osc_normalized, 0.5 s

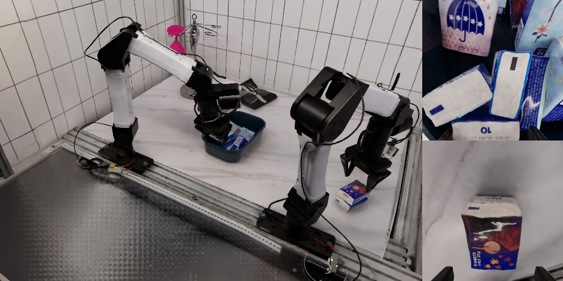R 195 -407 93, -3 2 -100, -50 -87 0, 67. L 176 46 82, 30 -3 -95, -10 -100 0, 61. Camera -589 -391 718, 69 41 -59, 52 -86 1

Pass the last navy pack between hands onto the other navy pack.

[-0.004, 0.002, -0.004, 0.000, 0.000, 0.000, -0.51, 0.001, -0.002, -0.001, 0.000, 0.000, 0.000, -0.33]
